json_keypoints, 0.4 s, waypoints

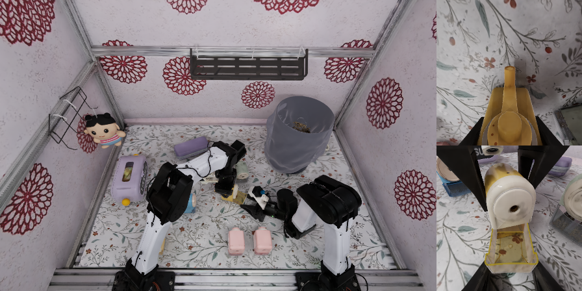R 294 -53 17, 45 82 -34, 88 -48 0, 47. L 328 25 50, -3 -8 -100, 97 -25 -1, 48. Camera -131 59 879, 65 0 -76, 0 -100 0
{"right": {"points": [239.3, -152.4, 58.3, 264.2, -37.4, 17.4, 322.9, -69.6, 17.2]}, "left": {"points": [332.4, 35.4, 169.3, 361.1, 17.1, 49.4, 295.7, 33.9, 50.2]}}

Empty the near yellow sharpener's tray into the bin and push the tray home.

{"right": {"points": [252.0, -153.1, 57.4, 264.7, -36.7, 16.5, 323.0, -60.2, 16.0]}, "left": {"points": [333.8, 34.3, 159.4, 357.1, 18.5, 39.4, 301.8, 32.3, 40.3]}}
